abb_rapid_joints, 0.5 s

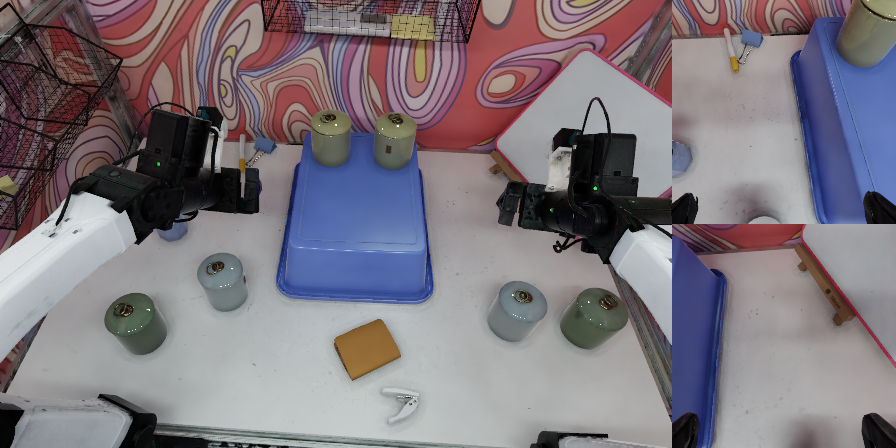R joints 2 73 64 -35 0 4, 367 -296 218, 73 1 -69, -4 -100 -6, 93. L joints -19 73 66 -33 -8 -9, 365 205 235, 75 -11 -65, -11 -99 5, 93. Camera -123 -3 736, 64 4 -77, 6 -100 0
T_ROB_R: MoveAbsJ [2.0,73.0,63.6,-34.8,0.2,4.3], vmax, fine, tool0;
T_ROB_R: g_MoveTo 93.0;
T_ROB_L: MoveAbsJ [-18.7,73.4,65.8,-33.2,-7.8,-9.3], vmax, fine, tool0;
T_ROB_L: g_MoveTo 93.3;

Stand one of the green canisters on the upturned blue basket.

T_ROB_R: MoveAbsJ [-8.9,65.9,54.5,-39.1,1.6,4.7], vmax, fine, tool0;
T_ROB_R: g_MoveTo 93.6;
T_ROB_L: MoveAbsJ [-12.9,61.6,54.1,-40.0,-9.7,-12.0], vmax, fine, tool0;
T_ROB_L: g_MoveTo 93.6;
